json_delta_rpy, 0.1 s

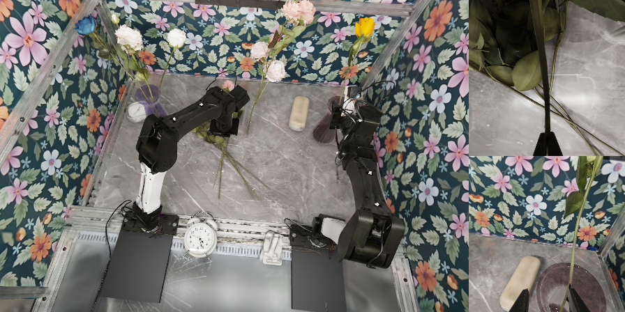R 395 -326 281, 97 7 -25, 10 -99 9, 34. L 342 65 112, 12 1 -99, -4 -100 -2, 3. Camera -183 -6 946, 46 3 -89, 8 -100 1

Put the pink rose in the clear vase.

{"right": {"position": {"x": -8.5, "y": 5.8, "z": 0.0}, "rotation": {"roll": 0.4, "pitch": -0.2, "yaw": 2.1}}, "left": {"position": {"x": 0.1, "y": -0.6, "z": 12.7}, "rotation": {"roll": -0.2, "pitch": -1.7, "yaw": -0.2}, "grip": 0.00}}
